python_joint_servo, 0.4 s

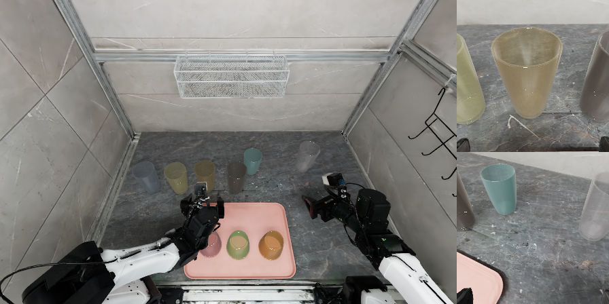R joints 2 46 22 -5 -21 -10, 290 -237 173, 81 37 -45, 42 -91 -1, 92. L joints -48 75 20 26 -43 -20, 301 148 129, 93 0 -37, 0 -100 0, 92. Camera -46 64 800, 64 0 -77, 0 -100 0
right.servo_j([0.028, 0.796, 0.385, -0.079, -0.360, -0.178])
right.gripper.move(0.092)
left.servo_j([-0.833, 1.315, 0.357, 0.448, -0.758, -0.351])
left.gripper.move(0.092)

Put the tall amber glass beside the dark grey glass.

left.servo_j([-0.837, 1.305, 0.354, 0.417, -0.772, -0.364])
